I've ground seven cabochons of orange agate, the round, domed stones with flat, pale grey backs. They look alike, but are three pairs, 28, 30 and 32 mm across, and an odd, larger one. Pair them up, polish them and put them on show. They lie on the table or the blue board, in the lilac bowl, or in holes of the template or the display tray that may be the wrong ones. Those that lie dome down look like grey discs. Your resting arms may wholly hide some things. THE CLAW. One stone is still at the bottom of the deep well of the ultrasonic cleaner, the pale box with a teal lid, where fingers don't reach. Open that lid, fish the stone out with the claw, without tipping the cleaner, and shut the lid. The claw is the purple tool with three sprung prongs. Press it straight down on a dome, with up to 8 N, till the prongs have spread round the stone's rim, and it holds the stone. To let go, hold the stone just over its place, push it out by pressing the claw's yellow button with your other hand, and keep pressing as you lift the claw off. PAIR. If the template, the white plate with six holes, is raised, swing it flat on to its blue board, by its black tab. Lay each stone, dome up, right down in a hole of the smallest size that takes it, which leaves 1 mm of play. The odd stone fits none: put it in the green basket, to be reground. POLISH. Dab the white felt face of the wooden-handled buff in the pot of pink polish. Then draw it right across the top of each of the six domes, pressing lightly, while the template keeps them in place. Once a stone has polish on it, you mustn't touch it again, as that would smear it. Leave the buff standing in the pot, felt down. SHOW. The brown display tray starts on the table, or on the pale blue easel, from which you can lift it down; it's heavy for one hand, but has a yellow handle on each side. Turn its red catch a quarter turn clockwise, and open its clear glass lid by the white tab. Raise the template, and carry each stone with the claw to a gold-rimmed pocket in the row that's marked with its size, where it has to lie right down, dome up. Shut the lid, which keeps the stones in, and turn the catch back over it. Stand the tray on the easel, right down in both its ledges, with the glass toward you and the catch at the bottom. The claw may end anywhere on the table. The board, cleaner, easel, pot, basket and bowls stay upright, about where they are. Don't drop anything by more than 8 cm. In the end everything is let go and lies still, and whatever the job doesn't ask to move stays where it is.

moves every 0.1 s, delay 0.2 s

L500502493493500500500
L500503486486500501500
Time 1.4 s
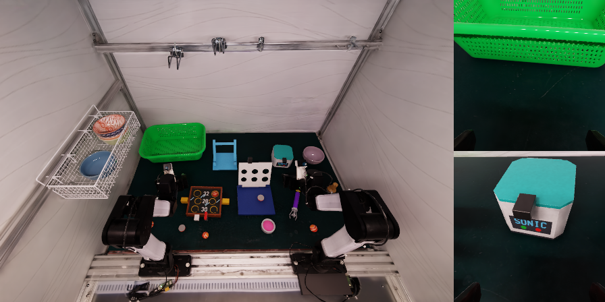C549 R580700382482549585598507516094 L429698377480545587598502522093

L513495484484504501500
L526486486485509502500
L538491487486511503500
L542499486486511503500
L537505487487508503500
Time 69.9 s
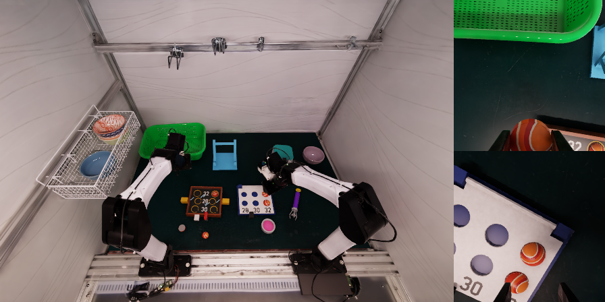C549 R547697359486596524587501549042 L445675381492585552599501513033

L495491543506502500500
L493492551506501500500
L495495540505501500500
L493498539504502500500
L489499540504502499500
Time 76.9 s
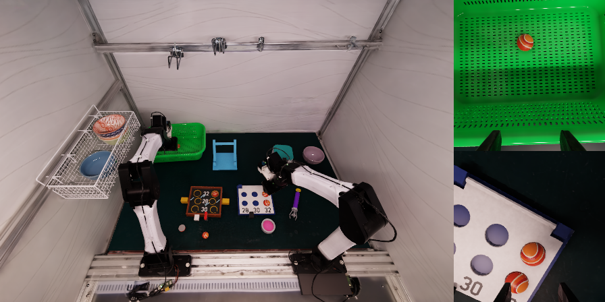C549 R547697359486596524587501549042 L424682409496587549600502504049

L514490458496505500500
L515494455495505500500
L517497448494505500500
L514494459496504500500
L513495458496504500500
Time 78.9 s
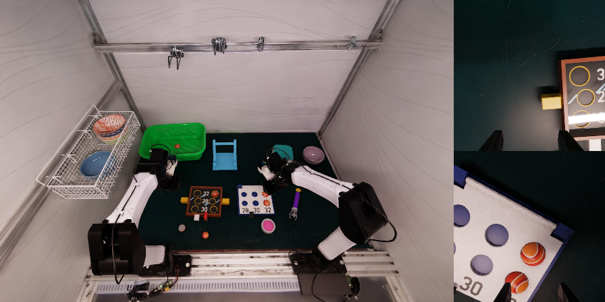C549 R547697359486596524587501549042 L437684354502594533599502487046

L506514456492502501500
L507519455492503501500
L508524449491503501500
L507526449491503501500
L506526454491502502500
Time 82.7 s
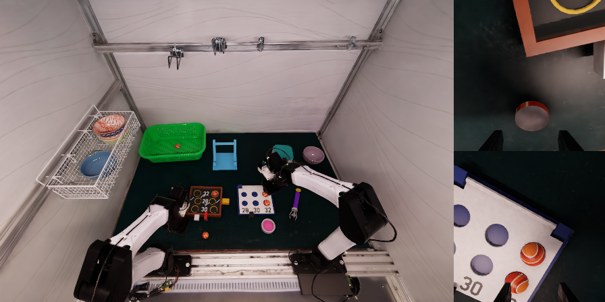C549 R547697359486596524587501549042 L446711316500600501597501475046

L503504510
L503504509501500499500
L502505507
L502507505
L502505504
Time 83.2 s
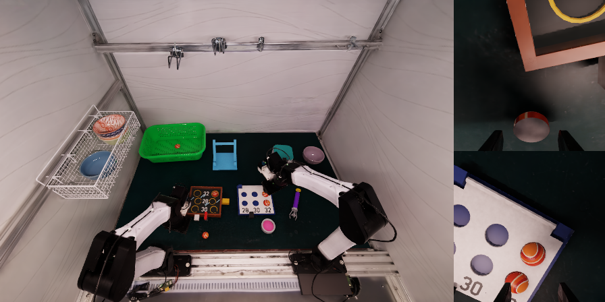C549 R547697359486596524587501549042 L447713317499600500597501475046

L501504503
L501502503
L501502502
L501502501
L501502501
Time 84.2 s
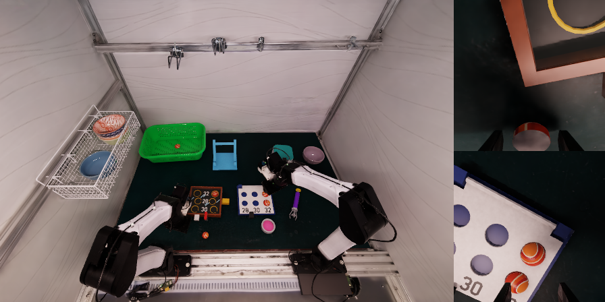C549 R547697359486596524587501549042 L447715318500600501597501475046

hold
L500499500500500500495
L500499500500500500495
L500499500500500500492
L500500500500500500492
L500499500500500500492
L500500500500500500492
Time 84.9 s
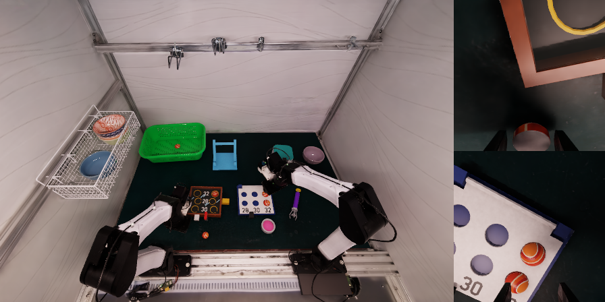C549 R547697359486596524587501549042 L447715319500600501597501475036

L500500500500500500492
L500500500500500500492
L500500500500500500492
L500500500500500500495
L500500500500500500495
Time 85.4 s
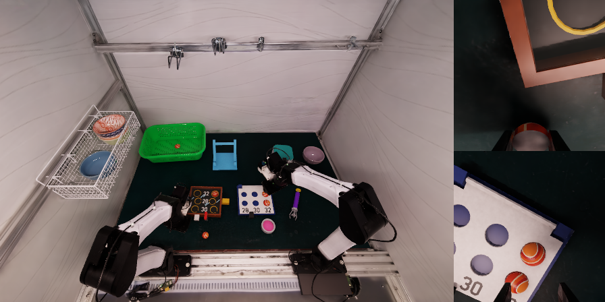C549 R547697359486596524587501549042 L447715319500600501597501475029

R496497499504495506500 L500489500500500500506
R493494498507491512500 L500478500
R489490498509487516500 L500464500
R484486502511486518500 L501454501
R482487504511487516500 L500460498
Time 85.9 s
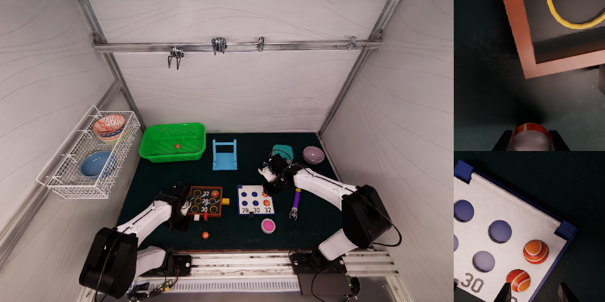C549 R547697357480595525585504552042 L447712318500600500597501475029

R480487502511485517500 L503471496501495495500
R478485501512484519500 L506480497503490489500
R476481500513482521500 L511482501506487483500
R473478500514481523500 L515481507509484480500
R471476500515481524500 L520482510509484478500
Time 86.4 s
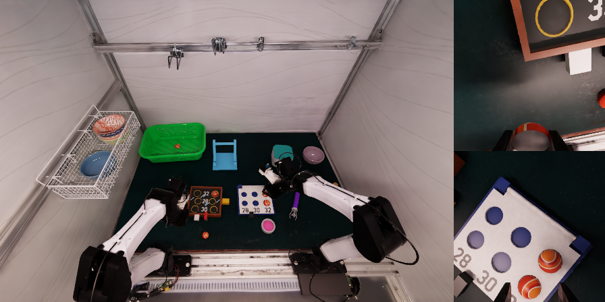C549 R544694356459586530575513565042 L448700320505600506598496479029

R471475499516480524500 L522482512509485477500
R471473497516480524500 L524483513509485475500
R470471497516480524500 L526483515509486474500
R471470497517480524500 L528482517509487473500
R471469496517480524500 L530480519508488472500
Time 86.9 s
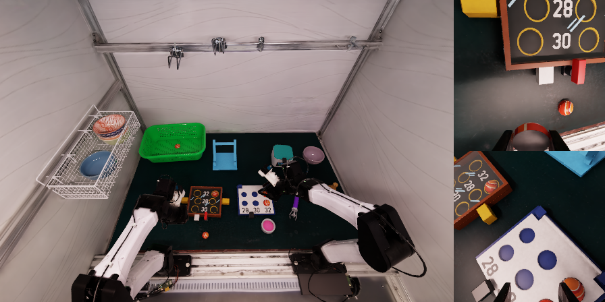C549 R537689354434568530557520580042 L453694322527594519596473495029

R473470495517480524504 L531479521508489470500
R474470494517480525500 L533477523508490469500
R476473494516480524500 L534476524508492469500
R477476494515480524500 L536473526508494468500
R479475494515480524500 L537471526508497468500
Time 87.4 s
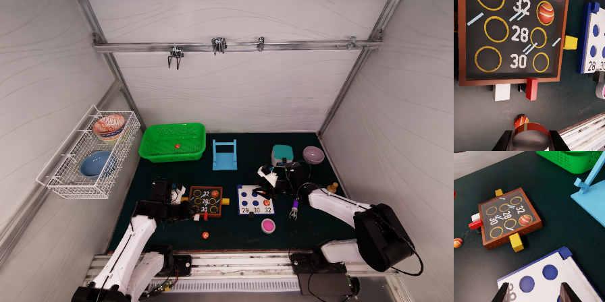C549 R528682352413543524534518592044 L463689327551581530583445506029

R481475492516481524500 L538469527508498467500
R483475492516481524500 L540467526507501467500
R483475491516481524500 L540466527507503467500
R481477491514484520500 L540465527507506467500
R479479490512487515500 L540464526507508467500
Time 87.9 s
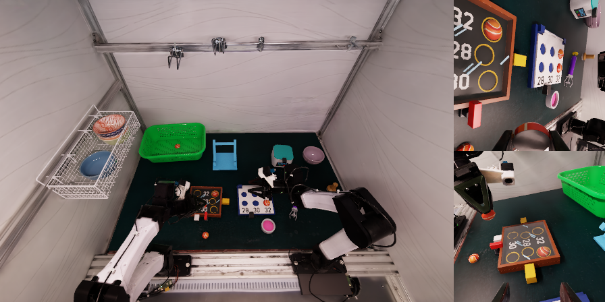C549 R521678351402517510512511599044 L475684334573558537559420508029

R482481490510491510500 L539463525508511468500
R485484493508494507500 L539460524509513469500
R491489498505497504500 L537460522509516470500
R494494500503498503500 L534461518510518472500
R496498501 L523464511511515479500
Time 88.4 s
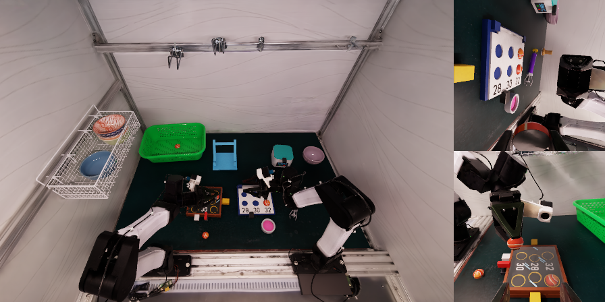C549 R516673349400502499499502600044 L488682343591532528530405511029

R496499501 L521463508512516482500
R496500501 L521463508513516483500
R496500501 L521471508511517485500
R497500501 L517477503510513489500
L514476500511510492500
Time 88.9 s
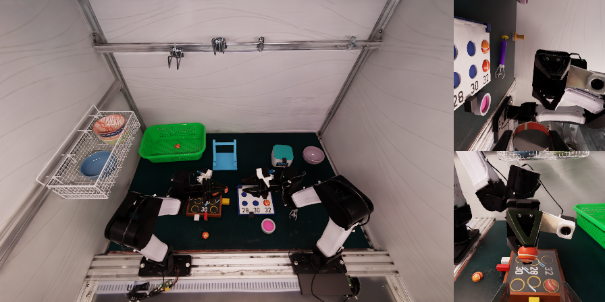C549 R515672349400500499499501600044 L498679349599509511508401509029

L513476499511507493500
L512482500509505495500
L509488501506504496500
L509488501506503497500
L509489502506502497500
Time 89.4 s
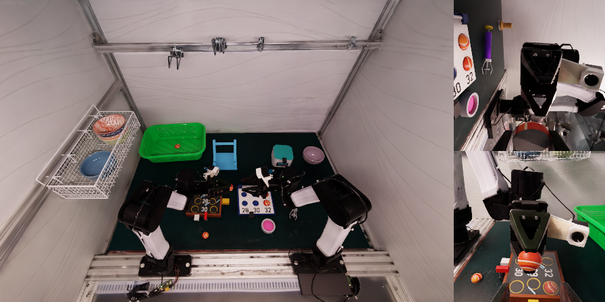C549 R514672349400500498498500600044 L502675349600503504503400505029

L508489502506502497500
L505490503506501497500
L503491504506500497500
L502490504506500498500
L502491504506500498500
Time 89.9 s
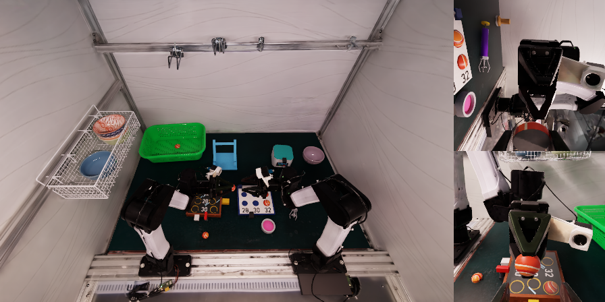C549 R514672349400500498498500600044 L504675348600502502502400505029

L502491503505500498500
L502492503505500498500
L501495501503500499500
L501497501
hold
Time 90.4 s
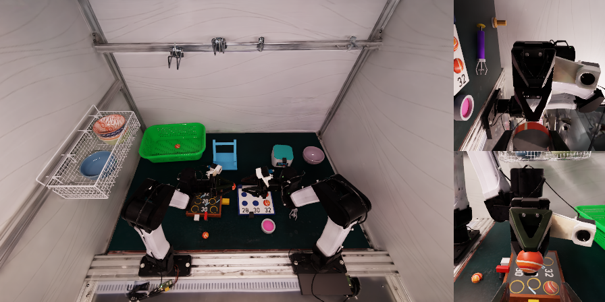C549 R514672349400500498498500600044 L505673349600501502501400501029

hold
R493500498
R488499497
R485499497
R488500501
R491501505499504500500
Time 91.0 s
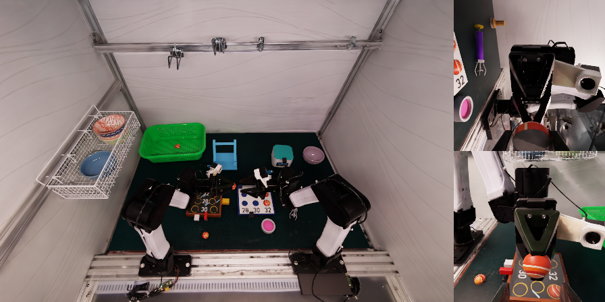C549 R512672347400499495495500600044 L505673349600500501500400500029

R492501506499504499500
R492501506499504500500
R492500505500504500500
R493501505500504500500
R493500505500503500500
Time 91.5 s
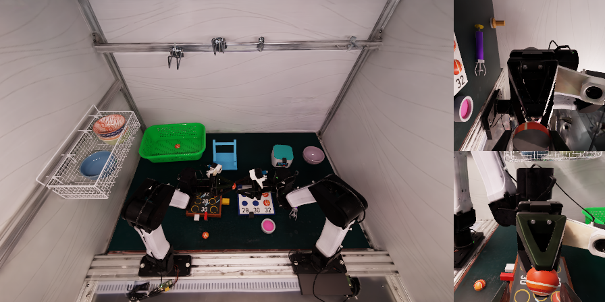C549 R507672347400500495495501600044 L505673349600500501500400500029

R496499506500503500500
R497499505
R498499504
R498499504
R498499504
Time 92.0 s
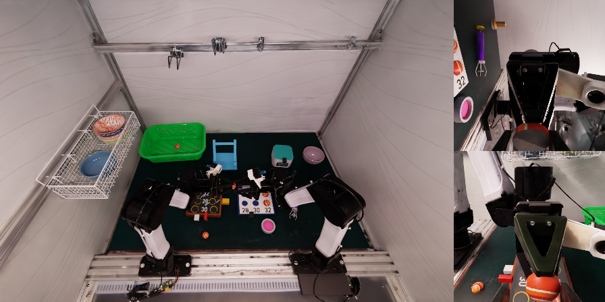C549 R506672347400500495495501600045 L505673350600501502501400501029

R498499504
R498499504
R498499503
R498499503 L500499498
R499499502 L500499498
R502502501
R503503499
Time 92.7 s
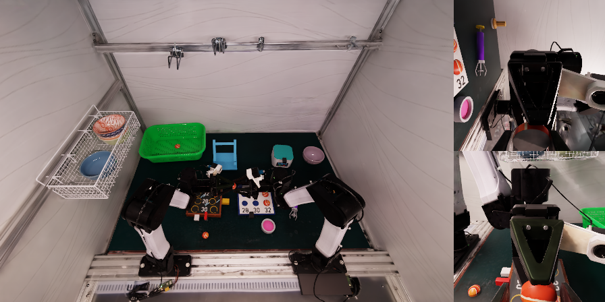C549 R505671348400500497497500600045 L505673349600501502501400501029

R503503499 L499499501
R503502499
R503502498
R502502497
R502502497
R501501498
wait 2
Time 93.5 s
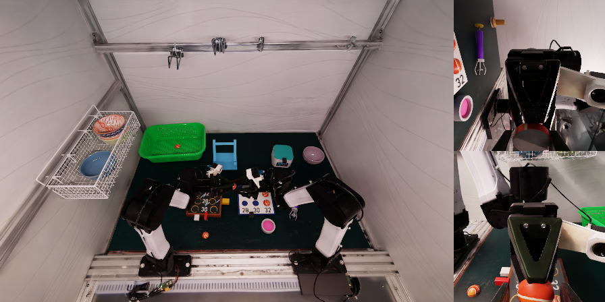C549 R505672348400500498498501600045 L505673349600501501501400500029

hold
R501500499501500500495
R501500499501500500495
R500499499501500500492
R500498500501500500492
R500498500501500500492
R500498500501500500492
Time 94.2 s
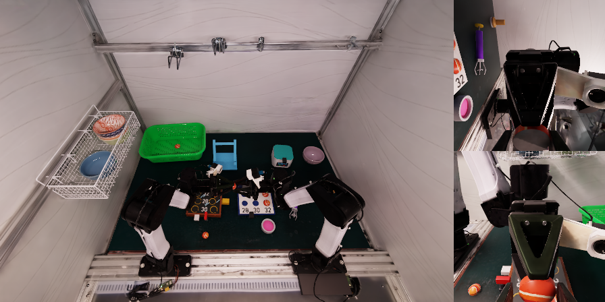C549 R505672348400500498498501600035 L505673349600501501501400500029

R500498500501500500492
R499498500500499500492
R499498500500499500495
R499498499500499500495
R499498500500499500506
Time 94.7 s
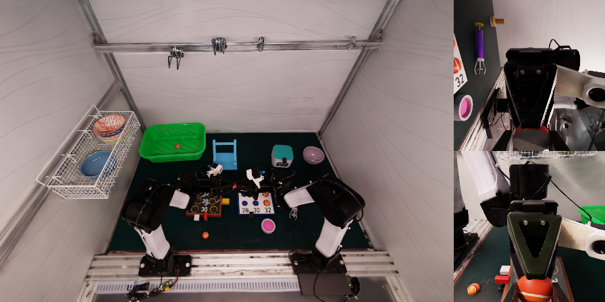C549 R505673348400500498498501600030 L505673349600501500501400500029

R499498500
R500498500
hold
hold
hold
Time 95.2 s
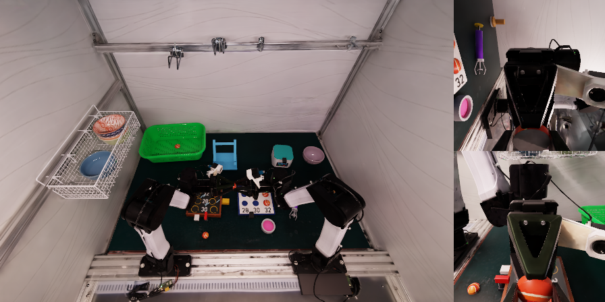C549 R505672348400501498498501600030 L505672349600501501501400500029

hold
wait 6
L500500500500500500515
L500500500500500500515
L500501500500500500510
R500499503
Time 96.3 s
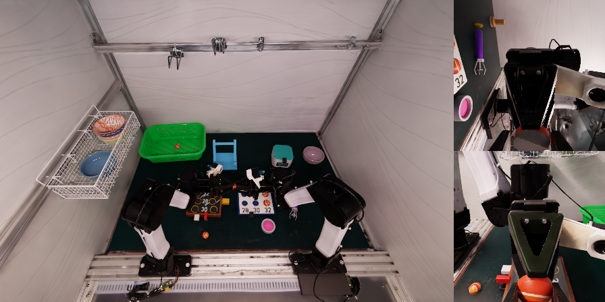C549 R505672347400501496496501600030 L505672349600500501500400500038

R500500503
R500500503
R510499504 L490501500
R521497504501503500500 L481500501
R524501503498506494500 L479485501
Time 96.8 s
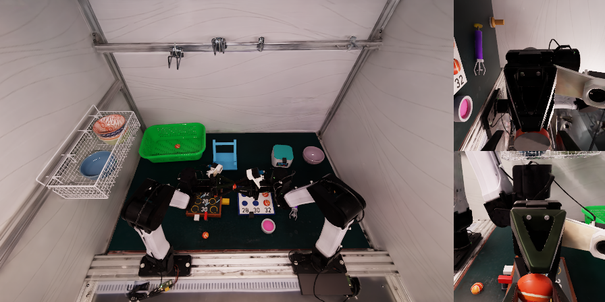C549 R506672347400501496496501600030 L505672349600500501500400499043

R522508498494508487500 L483469498
R515518495490509481500 L492473494
R512531496487511476500 L497486496498503500500
R513544500484514473500 L500501500495502501500
R514548502483515472500 L500505501494502501500
